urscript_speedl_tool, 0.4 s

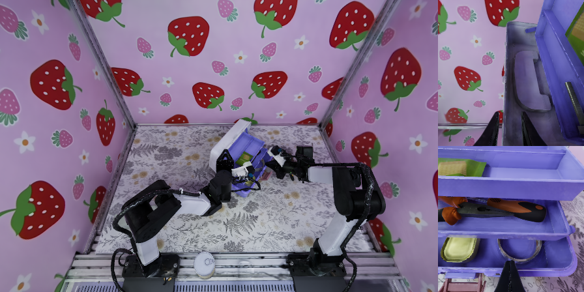R 230 794 533, -70 51 49, 56 -3 83, 0. L 25 661 495, 7 1 100, -1 100 -1, 26. Camera 877, 0 78 63, 100 0 0

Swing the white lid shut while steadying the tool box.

speedl(in_tool([0.020, -0.004, -0.007, 0.03, 0.07, 0.00]), a=5) # right
rq_move(255) # right
speedl(in_tool([0.011, 0.000, -0.104, -0.08, -0.04, -0.06]), a=5) # left
rq_move(182) # left
